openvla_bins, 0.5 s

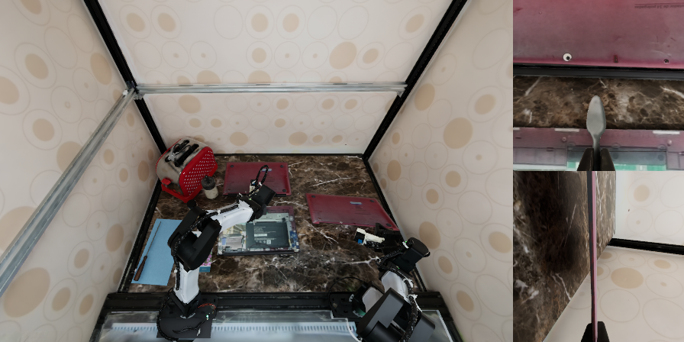R 487 221 848, 11 -50 86, 5 -86 -51, 3. L -14 154 967, -6 4 100, 100 0 6, 5. Camera 907, 0 -63 -77

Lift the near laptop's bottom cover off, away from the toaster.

128 128 128 128 128 128 0 128 128 128 128 127 129 0
